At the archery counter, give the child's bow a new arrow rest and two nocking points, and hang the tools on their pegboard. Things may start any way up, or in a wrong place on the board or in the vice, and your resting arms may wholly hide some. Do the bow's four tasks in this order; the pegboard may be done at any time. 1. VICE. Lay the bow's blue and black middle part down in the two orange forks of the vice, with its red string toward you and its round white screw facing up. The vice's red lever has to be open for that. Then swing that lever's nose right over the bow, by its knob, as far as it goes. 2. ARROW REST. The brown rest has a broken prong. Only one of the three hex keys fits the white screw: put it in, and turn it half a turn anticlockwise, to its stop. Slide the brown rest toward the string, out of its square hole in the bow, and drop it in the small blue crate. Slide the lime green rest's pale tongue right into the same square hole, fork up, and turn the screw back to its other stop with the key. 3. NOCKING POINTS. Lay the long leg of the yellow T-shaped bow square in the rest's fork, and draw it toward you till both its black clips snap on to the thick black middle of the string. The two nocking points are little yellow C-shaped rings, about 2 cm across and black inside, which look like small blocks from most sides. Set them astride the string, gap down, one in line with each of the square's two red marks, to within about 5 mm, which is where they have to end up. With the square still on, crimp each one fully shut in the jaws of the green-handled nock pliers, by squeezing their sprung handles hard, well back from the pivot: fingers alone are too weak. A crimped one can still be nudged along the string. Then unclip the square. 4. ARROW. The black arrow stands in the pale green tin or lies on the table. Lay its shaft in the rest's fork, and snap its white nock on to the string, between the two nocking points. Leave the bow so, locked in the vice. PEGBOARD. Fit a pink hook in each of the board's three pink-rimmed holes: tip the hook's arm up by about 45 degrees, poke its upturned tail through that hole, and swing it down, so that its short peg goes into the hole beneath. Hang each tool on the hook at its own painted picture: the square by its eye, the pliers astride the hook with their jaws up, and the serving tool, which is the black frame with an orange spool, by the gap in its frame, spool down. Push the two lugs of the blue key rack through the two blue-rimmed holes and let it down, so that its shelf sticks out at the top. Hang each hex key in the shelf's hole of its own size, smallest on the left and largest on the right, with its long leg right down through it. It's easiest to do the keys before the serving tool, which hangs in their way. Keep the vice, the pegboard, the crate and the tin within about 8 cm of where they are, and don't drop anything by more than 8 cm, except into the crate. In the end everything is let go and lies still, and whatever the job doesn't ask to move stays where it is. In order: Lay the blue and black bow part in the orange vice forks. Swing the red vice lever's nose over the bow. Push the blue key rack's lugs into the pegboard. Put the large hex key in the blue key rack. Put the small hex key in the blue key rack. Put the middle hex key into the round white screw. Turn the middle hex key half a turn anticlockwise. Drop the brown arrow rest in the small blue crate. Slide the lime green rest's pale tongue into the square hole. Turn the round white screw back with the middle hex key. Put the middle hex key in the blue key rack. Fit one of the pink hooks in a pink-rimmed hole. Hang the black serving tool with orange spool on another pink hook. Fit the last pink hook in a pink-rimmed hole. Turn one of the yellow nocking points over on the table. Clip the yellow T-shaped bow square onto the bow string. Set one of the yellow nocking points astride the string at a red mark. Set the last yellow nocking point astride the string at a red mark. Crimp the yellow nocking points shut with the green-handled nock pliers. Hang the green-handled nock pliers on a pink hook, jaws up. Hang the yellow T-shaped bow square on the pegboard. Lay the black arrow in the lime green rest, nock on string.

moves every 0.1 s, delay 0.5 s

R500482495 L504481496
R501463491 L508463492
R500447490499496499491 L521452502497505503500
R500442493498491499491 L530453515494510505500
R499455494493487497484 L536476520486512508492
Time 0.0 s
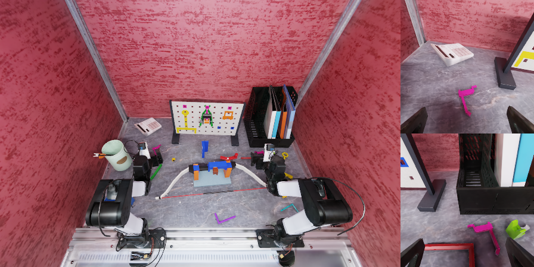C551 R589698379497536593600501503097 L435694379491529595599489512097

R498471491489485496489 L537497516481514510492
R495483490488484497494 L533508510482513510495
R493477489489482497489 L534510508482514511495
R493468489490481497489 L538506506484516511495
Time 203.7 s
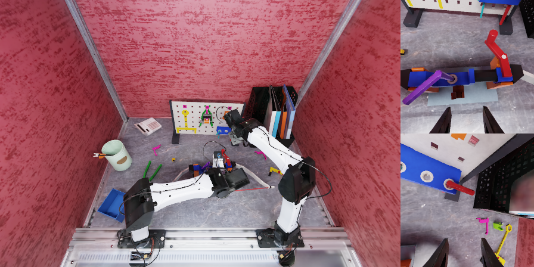C551 R558674389527579555589457518038 L523681340499571570600496506040

R525524495510529508500 L492503501501498502500
R523525493510529508500 L492504501501498503500
R522526492510529507500 L492503500501499503500
R522530491509529507500 L494503500
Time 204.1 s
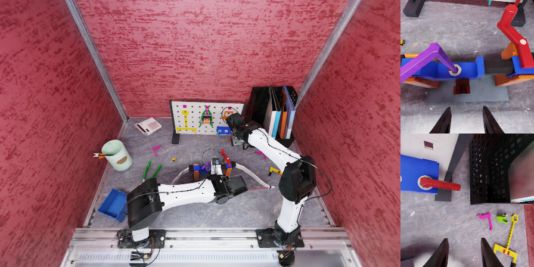C551 R564680389534578552592462497038 L521689339495571570600498509040

R523531490509529506500 L495502500
R523531490509530505500 L498500500
R525529491510530504500
R527528492510530504500
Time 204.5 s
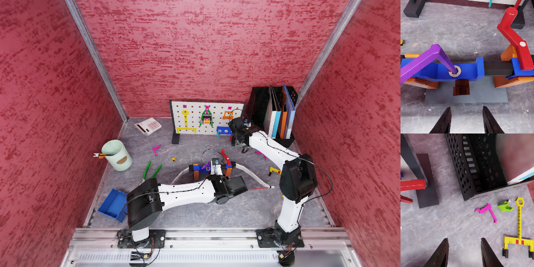C551 R571687388541578548591471470038 L521689339495570571599497510040

R533526494511530502500
R538523496511529501500
R543520498511528499500
R545516499510525498500
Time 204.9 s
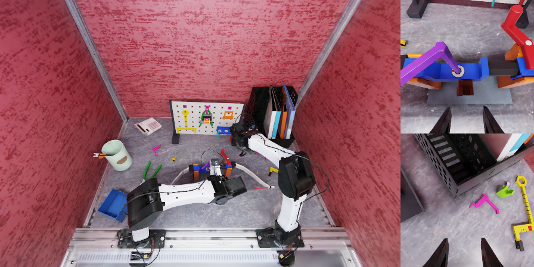C551 R577696386547578541581480445038 L520690339494570571599499510040

R540512499508520497500
R535509498506516497500
R529507496504512496500
R526507495502510496500
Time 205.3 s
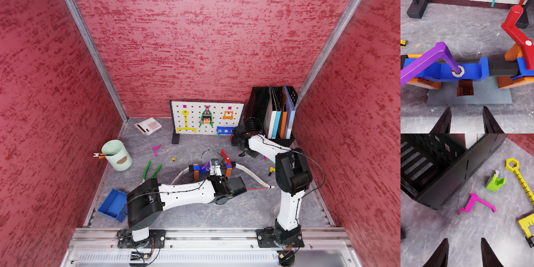C551 R585703386555576534563490423038 L520690339493570572599499510040

R523506494501508496500
R520506493500507496500
R517505493500506496500
R515505493500505496500
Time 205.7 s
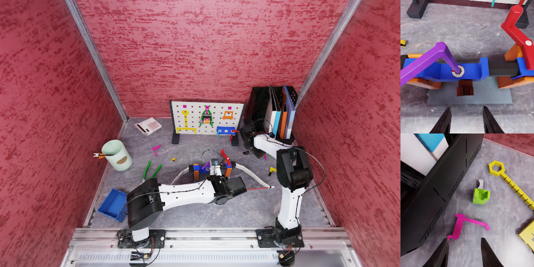C551 R597706388560574529546498411038 L520690339493570572599499510040

R515506493500505496500
R515506493499505496500
R515507492499505496500
R512506492498504496500
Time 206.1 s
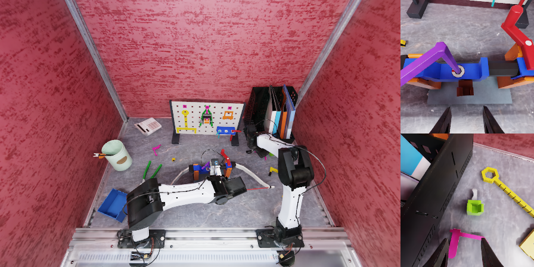C551 R603707389563573527539501408038 L520690339493570572599499510040

R509504492498503496500
R506503492498502496500
R506503492498501497500
R505503492498501497500
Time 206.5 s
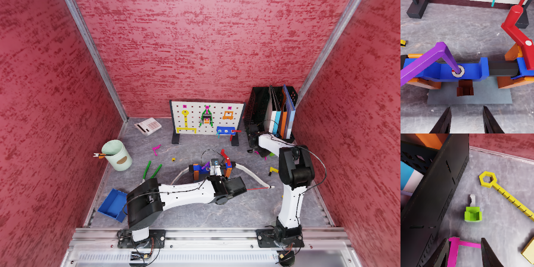C551 R606707389564572526535503406038 L520690339493570572599499510040

R505503492497501497500
R505502492497501497500
R504501494498501498500
R503502494
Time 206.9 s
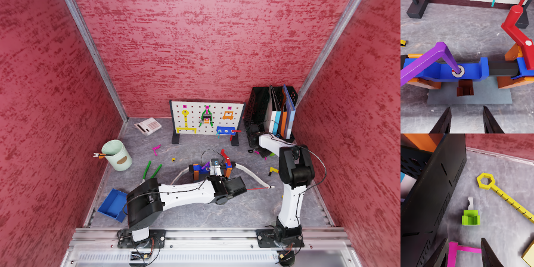C551 R607708389565572526534503406038 L520690339493570572599499510040

R502502496
R500500498
hold
hold
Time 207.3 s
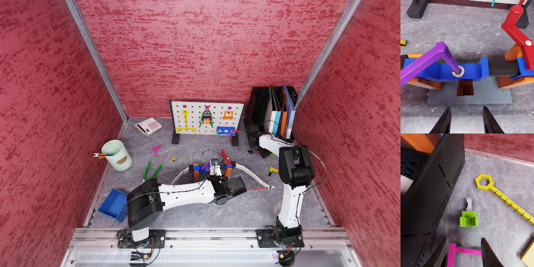C551 R608708389566571525533502406038 L520690339493570572599499510040

L498504506
L497508512501500502500
L498509511
L500509513
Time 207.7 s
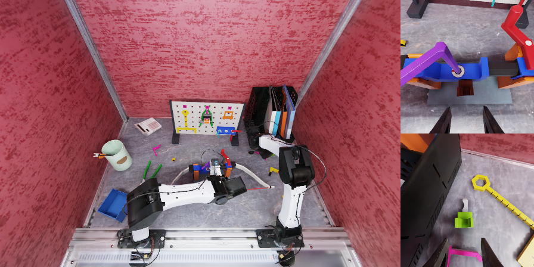C551 R608708387567570524533501405038 L520690339493570572599499510040

L502510513
L502511511
L503511511
L503513510
L503514510
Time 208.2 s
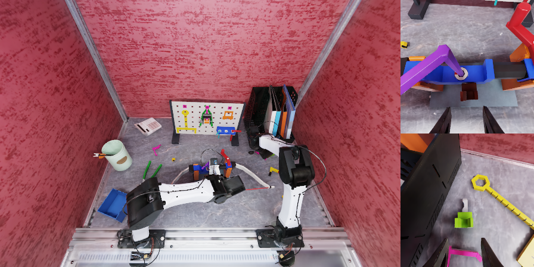C551 R608708387567570524533501405038 L519691341492570571600501510040

L502515510
L503515509
L503513507
L504511505
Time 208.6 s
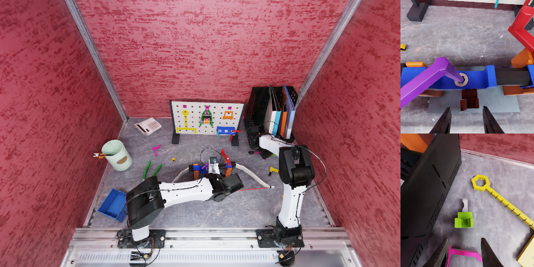C551 R608708387567570524533501405038 L518692343493569572600500510040

L504510503
L503509503
L503509503
L503510503
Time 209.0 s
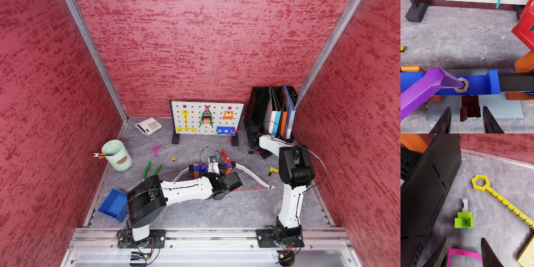C551 R608708387567570524533501405038 L518694345492568573599501510040

L503508502
L502505501
L501502500
hold
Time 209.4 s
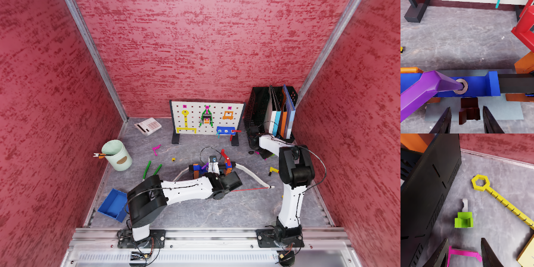C551 R608708387567570524533501405038 L518694346492568573600501510040

L500500500500500500461
L500500500500500501461
L500500500500500501478
L500500500500500501478
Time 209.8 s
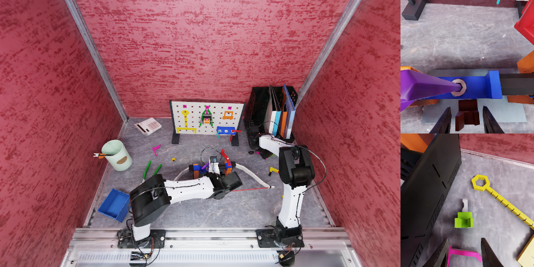C551 R608708387567570524533501405038 L519697347492569572599501510040

L500500500500500501478
hold
hold
hold
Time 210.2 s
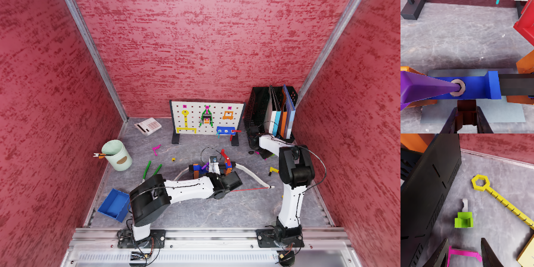C551 R608708387567570524533501405038 L519697347492569572600501510024

hold
L500500497
L501500495
L501500494
L500500494
L501499492
L501500491
L501500491
L501500491
L501500492
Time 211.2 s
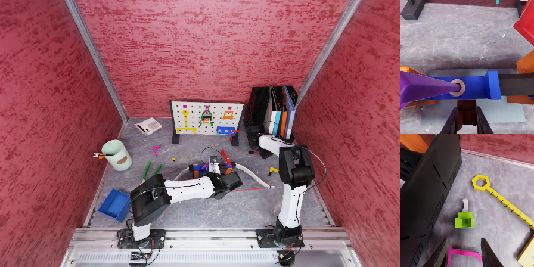C551 R608708388567570524533501405038 L519697347492569572599501510024

L501499494
L500499495
L501499496
L501499496
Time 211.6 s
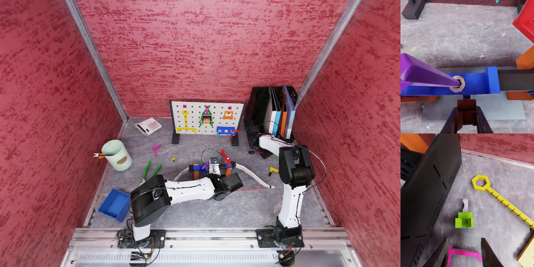C551 R608708388567570524533501405038 L519697345492569572599502510024

L501499496
L500499496
L500499497
hold
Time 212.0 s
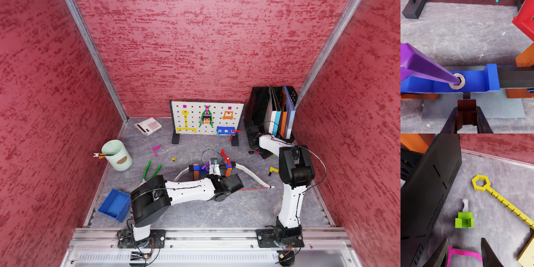C551 R608708388567570524533501405038 L519697345492569572599502510024

hold
hold
L500499497
L500499495
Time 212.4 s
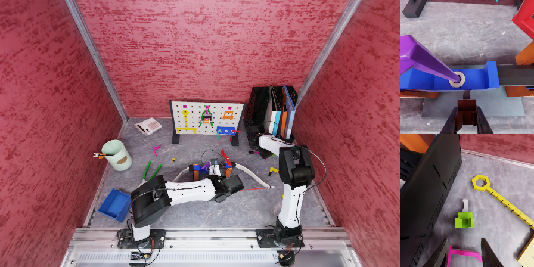C551 R608708388567570524533501405038 L519697344491569572599502510024

L500500493
L500500493
L500499493
L500500493
L500500493
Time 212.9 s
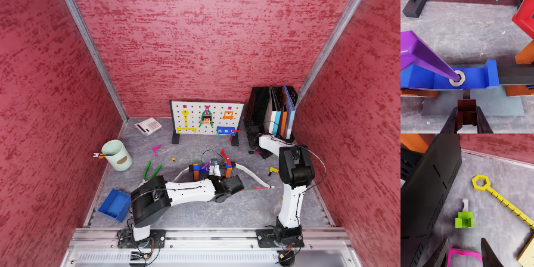C551 R608708388567570524533501405038 L519697343491569572599501510024

L500500493
L499499493
L499499494
L498499496
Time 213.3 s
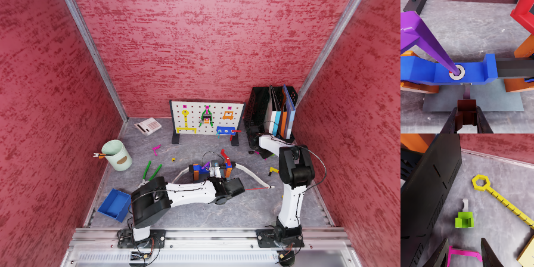C551 R608708388567570524533501405038 L520697341491569572599502510024

L498498499
L498498501
L498498501
L498498501
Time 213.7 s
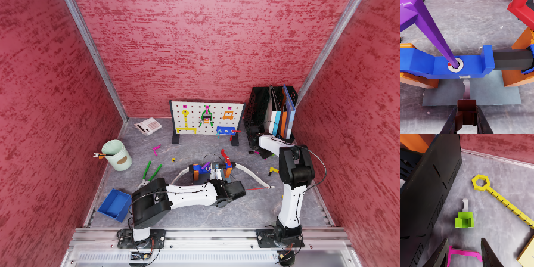C551 R608708388567570524533501405038 L520697339492569572600502510023

L498498501
L499497501
L500496502
L500496501
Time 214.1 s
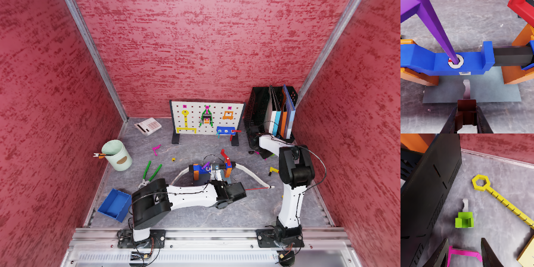C551 R608708388567570524533501405038 L520698338492569572599502510023

L500496501
L500497501
L499498501
hold
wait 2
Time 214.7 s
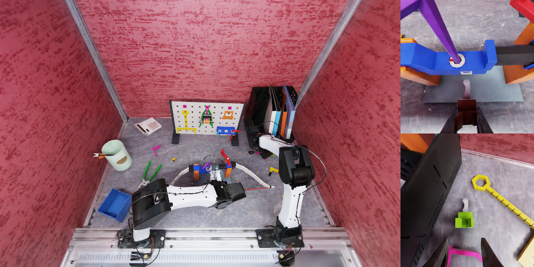C551 R608708388567570524533501405038 L520698338491569572599502510023

hold
L499490497
L499480493499501501490
L496476487497506505490
L496474482495511509490
L493480481494513512490
L492486482493513514490
L491490485492512513490
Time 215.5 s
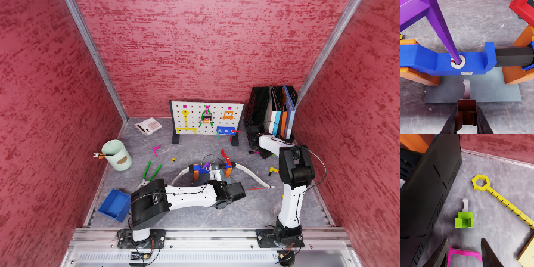C551 R608708388567570524533501405038 L519697337491569572599502510024

L491491486491511512490
L490489488491510510490
L490488489490509509490
L487487491490509508490
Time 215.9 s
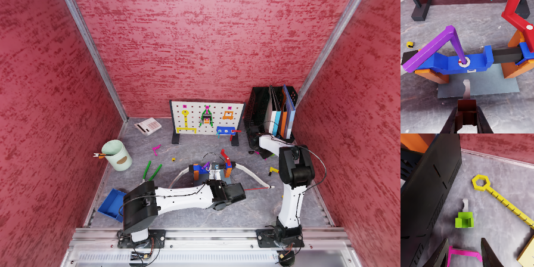C551 R608708388567570524533501405038 L517689334492570571600508503024

L485487492489508508490
L480487495489506507490
L478486499489504507490
L477487502489502506490
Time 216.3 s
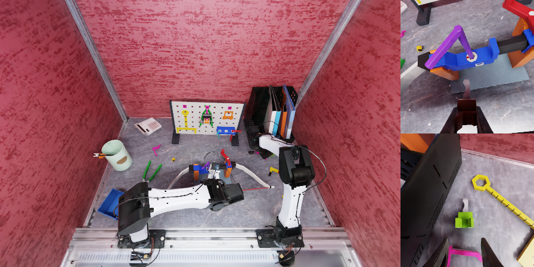C551 R608708388567570524533501405038 L513686331490572568598519494024

L477487503490500504490
L477489505491498502490
L476490507491497501490
L473490512492493499490
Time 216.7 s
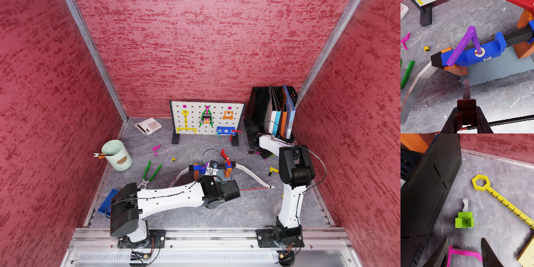C551 R608708388567570524533501405038 L508681329489576564596525487024

L470490516493491498490
L477492513494492498490
L477494514495491497490
L476495516496489495490
